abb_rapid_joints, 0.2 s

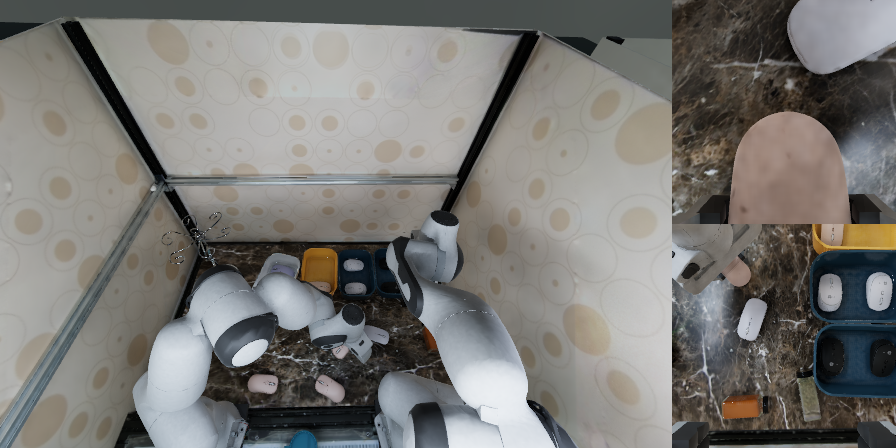R joints -17 -33 8 -150 5 117 -56, 365 -352 348, 0 1 -100, 100 -2 0, 77. L joints -44 27 -14 -135 22 160 14, 243 -127 50, 1 2 -100, -73 -68 -2, 57. Camera -91 -49 1128, 66 -4 -75, -3 -100 3
T_ROB_R: MoveAbsJ [-16.9,-32.7,8.5,-149.8,5.4,117.5,-56.0], vmax, fine, tool0;
T_ROB_R: g_MoveTo 77.0;
T_ROB_L: MoveAbsJ [-44.0,27.2,-14.0,-135.3,22.3,159.6,14.4], vmax, fine, tool0;
T_ROB_L: g_MoveTo 57.3;

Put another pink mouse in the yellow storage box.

T_ROB_R: MoveAbsJ [-16.3,-33.5,8.9,-150.9,5.8,117.8,-55.4], vmax, fine, tool0;
T_ROB_R: g_MoveTo 78.0;
T_ROB_L: MoveAbsJ [-36.9,21.8,-18.7,-136.0,17.8,155.7,24.1], vmax, fine, tool0;
T_ROB_L: g_MoveTo 16.3;
